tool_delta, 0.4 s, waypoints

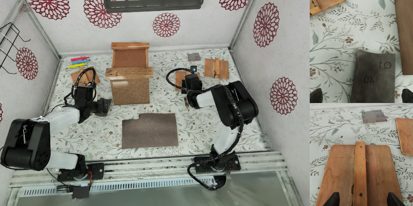R 180 796 628, 7 52 85, 100 -1 -7, 55. L -312 804 498, 0 78 63, 100 2 -3, 93. Camera 861, -2 85 53, 100 2 0

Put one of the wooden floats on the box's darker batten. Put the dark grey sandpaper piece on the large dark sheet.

R502498501501500501501 L502512498496496501500
